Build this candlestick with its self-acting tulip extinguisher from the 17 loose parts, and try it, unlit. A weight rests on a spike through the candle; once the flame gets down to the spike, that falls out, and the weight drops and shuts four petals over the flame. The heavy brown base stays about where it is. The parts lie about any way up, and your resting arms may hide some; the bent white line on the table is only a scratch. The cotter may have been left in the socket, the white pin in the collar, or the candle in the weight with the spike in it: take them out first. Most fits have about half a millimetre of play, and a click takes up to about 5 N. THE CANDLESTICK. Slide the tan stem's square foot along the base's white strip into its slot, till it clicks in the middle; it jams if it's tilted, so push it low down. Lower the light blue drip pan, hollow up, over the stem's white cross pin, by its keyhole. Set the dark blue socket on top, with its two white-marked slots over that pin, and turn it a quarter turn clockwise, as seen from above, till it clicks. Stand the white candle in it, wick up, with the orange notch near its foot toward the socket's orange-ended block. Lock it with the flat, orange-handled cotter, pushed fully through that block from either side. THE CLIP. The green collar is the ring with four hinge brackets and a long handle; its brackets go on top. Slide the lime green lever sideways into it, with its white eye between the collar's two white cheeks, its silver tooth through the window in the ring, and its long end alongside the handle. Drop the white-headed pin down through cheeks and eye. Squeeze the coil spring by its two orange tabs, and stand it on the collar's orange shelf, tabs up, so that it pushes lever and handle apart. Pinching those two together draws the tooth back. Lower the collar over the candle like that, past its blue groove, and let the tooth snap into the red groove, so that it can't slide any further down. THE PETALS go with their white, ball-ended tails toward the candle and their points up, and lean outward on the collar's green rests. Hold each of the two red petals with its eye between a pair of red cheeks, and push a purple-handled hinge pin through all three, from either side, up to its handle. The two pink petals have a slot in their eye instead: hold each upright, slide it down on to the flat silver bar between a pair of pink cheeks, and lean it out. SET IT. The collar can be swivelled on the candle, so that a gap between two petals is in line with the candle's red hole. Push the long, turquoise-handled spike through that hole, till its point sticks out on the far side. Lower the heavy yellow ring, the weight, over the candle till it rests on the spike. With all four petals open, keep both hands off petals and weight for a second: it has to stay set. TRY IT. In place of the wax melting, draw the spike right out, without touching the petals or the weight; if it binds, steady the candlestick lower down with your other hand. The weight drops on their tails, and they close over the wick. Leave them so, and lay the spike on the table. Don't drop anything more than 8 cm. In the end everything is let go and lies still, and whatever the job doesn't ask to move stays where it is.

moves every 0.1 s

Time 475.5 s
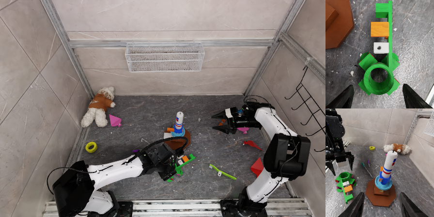C550 R562662367402519509506484599053 L512707330543587524549500413073

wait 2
L503506502
L505513503
L506516503
L504518502
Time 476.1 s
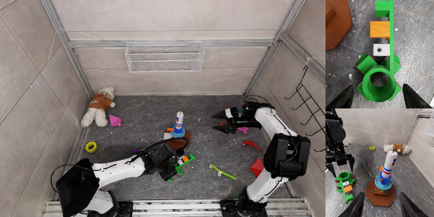C550 R562662367402519509506484599053 L513710331543587524549500413073

L505513502
L505511503
L504507502
L503508501
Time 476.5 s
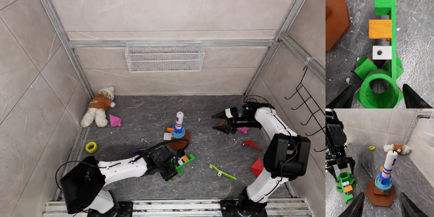C550 R562662367402519509506484599053 L514713331543587525549500413073

L503509501
L502511501
L502512500
L501508500
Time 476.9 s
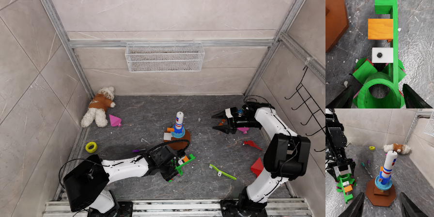C550 R562662368402519509506484599053 L515715332543587525549500413073

L501505499
L500503499
L500503499
L499504498
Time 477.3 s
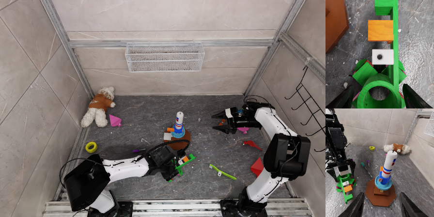C550 R562662368402519509506484599053 L516715332544586525549500413073

L499504498
L499504498
L499503499
hold
hold
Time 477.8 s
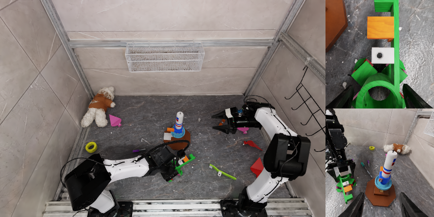C550 R562662368402519509506484599053 L515716332543587525549500413073

hold
L500500500499500500460
L500500500500499500460
L500500500500499500472
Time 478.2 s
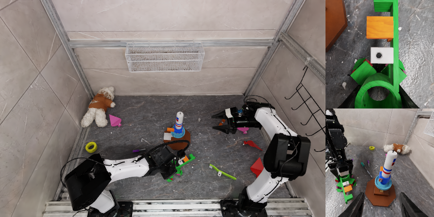C550 R562662368402519509506484599053 L515716332543587524549500413049

L500500500500499500478
L500500500500500500477
L500500499500500500477
R491490493 L500489500
R482480486501499499500 L499478500
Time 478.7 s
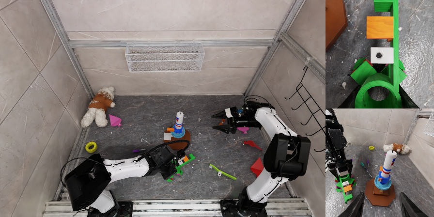C550 R562662368402520510507484598053 L515716332543587524550500413050

R472468476502499498500 L500463506500499493490
R465459469503499498500 L501449512500499485490
R464458469502500497500 L505442519501499477490
R467461473501501498500 L508440522501499473490
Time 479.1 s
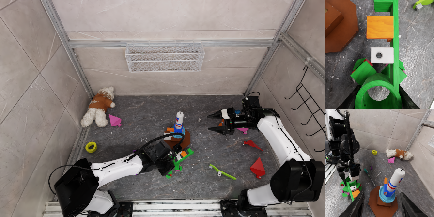C550 R551649357403521508503477597053 L513707335550583525553493416050

R469465478499502498500 L511442519502501472490
R470469480498503498500 L514441518503502470490
R480480488498503498500 L514439518503503469490
R490490496498504499500 L513439518503503468490
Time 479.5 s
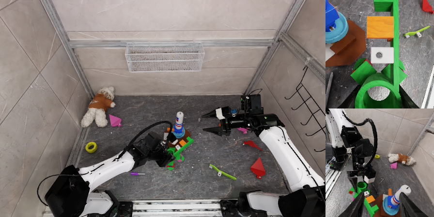C550 R543639350403523508502477597053 L514695342567569527553480418050

R497498502498504499500 L512439517504503468490
R498500502 L512438515504503468490
L511436515505503467490
R498500499 L510435515505503467490
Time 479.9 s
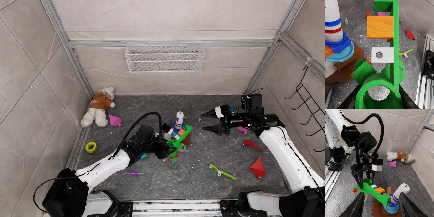C550 R543639352404524510505479598053 L515683348582550528549466420050

R498500498 L509433515506502467490
R498500497 L508432515507503467490
R499499497 L510433513507503467490
R500499498 L511435511507503468490
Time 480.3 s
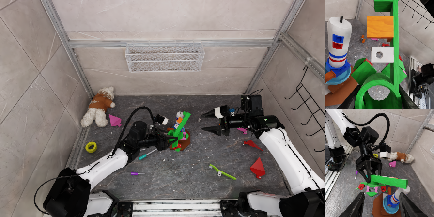C550 R542639351404524510505478598053 L517669354592525531539454421050

L509450505507503476490
L511453502508504478490
L512455500509504480490
L513458499509503480490
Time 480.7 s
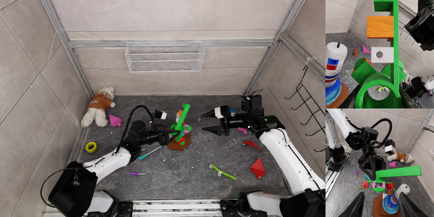C550 R542639351404524510505478597053 L520661357595507531530448420050

L510464497508503484490
L508465496508502485490
L506467498508501487490
L506470498508501488490
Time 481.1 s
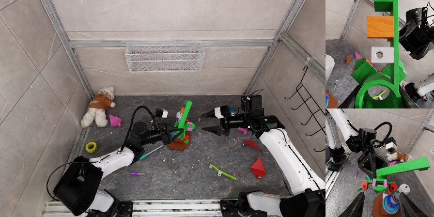C550 R542639351404524510505478597053 L524657356596496528522446419050

L506473498508500489490
L505473500508500489490
L504472500508499489490
L503472501507499490490
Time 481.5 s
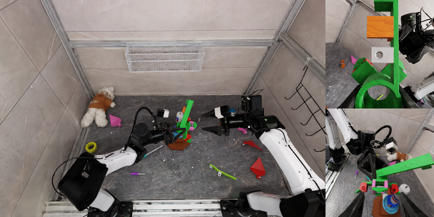C550 R542639351404524510505478597053 L526655355596490527518445418050

L501474500507499491490
L500475500507499493490
L499477501507498494490
L499479501507498495490
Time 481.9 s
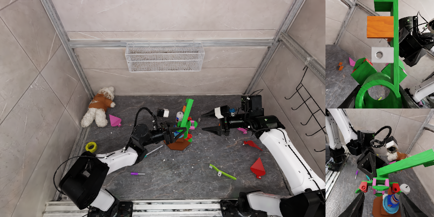C550 R542639351404524510505478597053 L526653355595488527516445418050

L499480501507498495490
L499480501507499495490
L499482501506499496490
L500486501505499497490
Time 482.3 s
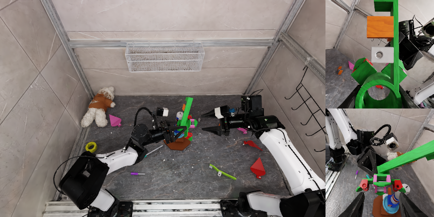C550 R542639351404524510505478597053 L526650356595484527515448416050

L500491501503499498490
L500496500
hold
hold
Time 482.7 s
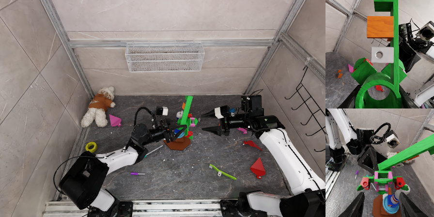C550 R542639351404524510505478597053 L526648356594482528515449415050

hold
R493501502
R487502504
R482503506
R481503508500501500500
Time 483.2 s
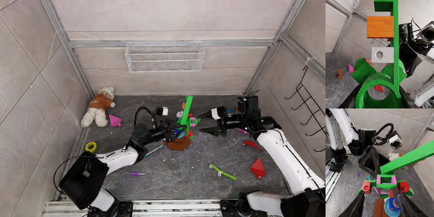C550 R539640350403524508502479598053 L526648356594482528515449415050

R487502510
R488501510
R489501509
R488501507
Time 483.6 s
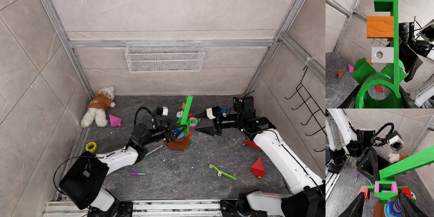C550 R535641351403524507502479598053 L526648356594482528515450415050

R489502508
R490501508
R490501508
R491501507
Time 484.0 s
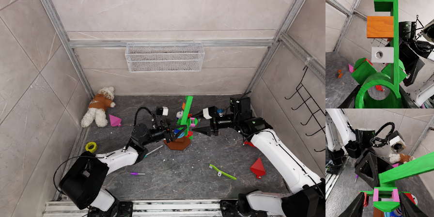C550 R532642351403524507502479598053 L526649356594482528515449415050

R494501507
R496500507
R498500506
R498499505
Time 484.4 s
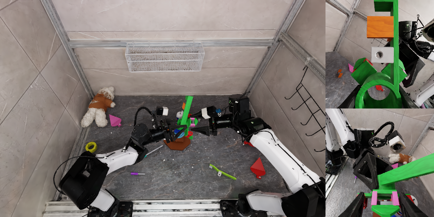C550 R531642352403524508503479598053 L526649356594482528515449415050

R498499504
R498500504
R498500504
R499500503
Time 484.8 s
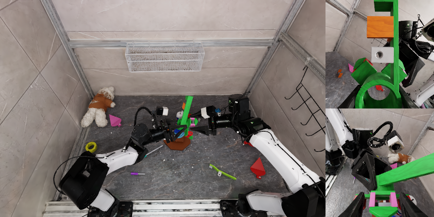C550 R531642353403524509504479598053 L526649356594482528515449415050

R499500502
hold
hold
hold
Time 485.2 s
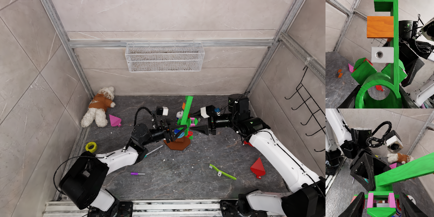C550 R531642353404524510505478598053 L526649356594482528515449415050

hold
R500500499500499500460
R500500499500499500460
R500500499500499500476
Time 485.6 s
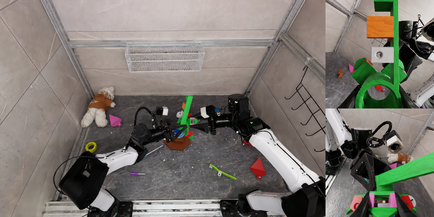C550 R531642353403524510504479598034 L526649356594482528516449415050

R500500500500500500477
R500500500500500500477
R500500500500500500477
L500500499500501500516
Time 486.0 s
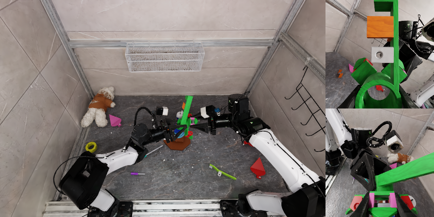C550 R531642353403524510504479598034 L526649356594482528516449415050

L500500499500501500516
L500500499500501500514
L500502499
R501498499 L500504500
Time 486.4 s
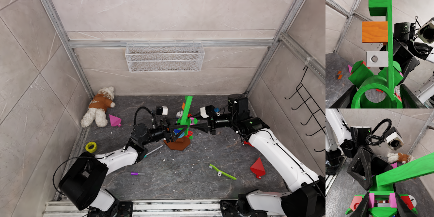C550 R530642353404525510504479598034 L526647356594481528515450415064

R501498499 L500504500
R501498499 L500504501
R501498499 L500504501
R501498499 L500504501
R501498499 L500504501
R501498499 L500504501
R500498499 L500504501
R500498499 L500504501
R500498499 L500503501
R500498499 L501503501
L501503500
L501503501
L500503501
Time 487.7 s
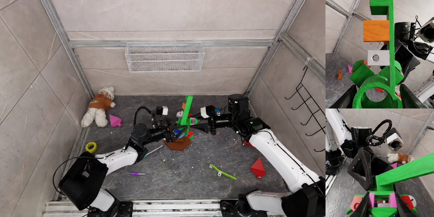C550 R531642353404524510504479598034 L526647356594481527515450415064

L500503501
L500503501
L500503500
L500502500
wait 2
L492503498
L485504497
